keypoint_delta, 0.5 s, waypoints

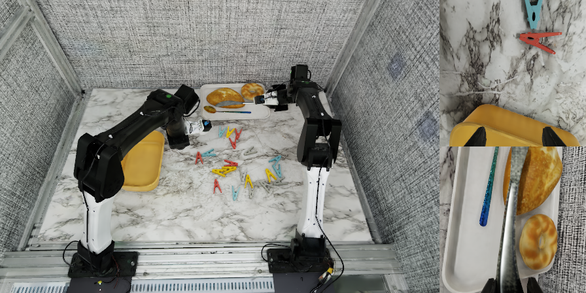R 207 793 767, -51 70 49, -14 -63 76, 22. L -128 762 535, -1 98 19, 27 19 -95, 49. Camera 886, 2 83 56, 100 -2 0

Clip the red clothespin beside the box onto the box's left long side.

R497512498486486505492515472 L545543485418494523547499505
